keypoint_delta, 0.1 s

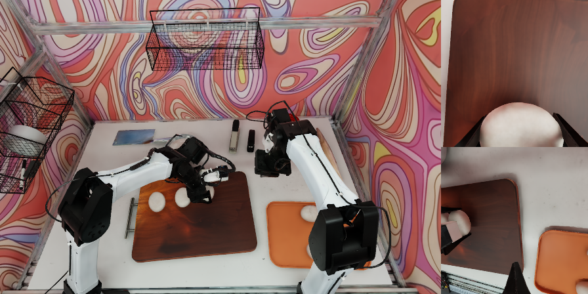R 107 676 439, -26 95 16, 96 26 -1, 0. L -79 794 444, 36 93 7, 20 0 -98, 68. Camera 854, -3 78 63, 100 4 0

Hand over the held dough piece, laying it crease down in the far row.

R489521503529511477530506478 L503505500484503535501504454
